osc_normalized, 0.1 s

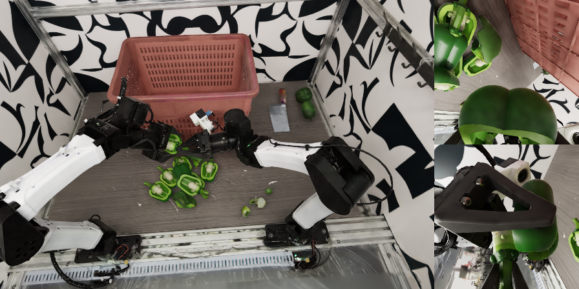R 217 42 241, -6 99 -12, 29 -9 -95, 13. L 254 69 219, 31 -60 -74, 72 -36 59, 65. Camera -186 -45 841, 57 -3 -82, -7 -100 -2

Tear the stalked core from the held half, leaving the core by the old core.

[0.000, -0.002, 0.001, 0.000, 0.000, 0.000, 1.00, 0.000, 0.000, 0.000, 0.000, 0.000, 0.000, -0.33]
